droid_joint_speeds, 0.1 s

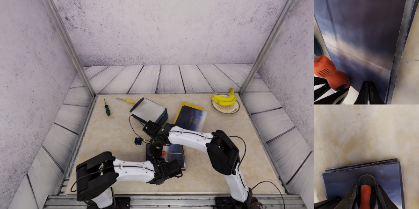R joints 56 122 95 -47 -9 -25, 252 101 53, 5 32 -95, 99 -14 0, 29. L joints -70 92 45 -32 -35 23, 189 72 35, 60 5 -80, -80 2 -60, 0. Camera -130 58 880, 66 1 -75, 0 -100 -2

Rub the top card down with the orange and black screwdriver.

[-0.13, -0.25, -0.37, 0.13, -0.06, -0.17, 1.00, 0.00, 0.00, 0.00, 0.00, 0.00, 0.00, 1.00]
